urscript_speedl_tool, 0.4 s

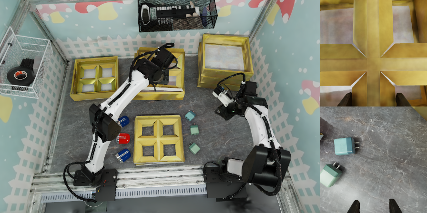R 286 840 409, -34 87 35, 79 6 61, 28. L -8 759 542, 8 86 51, 100 -4 -9, 46. Camera 979, 0 89 45, 100 0 0

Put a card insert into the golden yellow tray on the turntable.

speedl(in_tool([0.000, 0.000, 0.000, 0.00, 0.00, 0.00]), a=5) # right
rq_move(177) # right
speedl(in_tool([-0.005, 0.005, 0.031, 0.00, 0.00, -0.01]), a=5) # left
rq_move(137) # left
